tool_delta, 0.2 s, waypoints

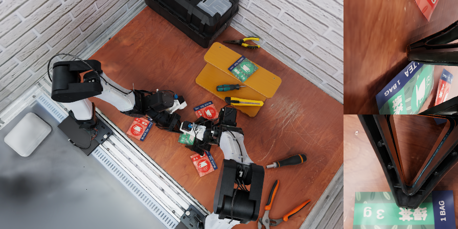R 76 944 201, -62 76 19, 30 0 95, 88. L 33 935 219, 69 63 -35, 57 -78 -27, 0. Camera 957, 0 96 29, 100 0 0

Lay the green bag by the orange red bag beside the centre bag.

R496497502501498500495 L500500500500500500501
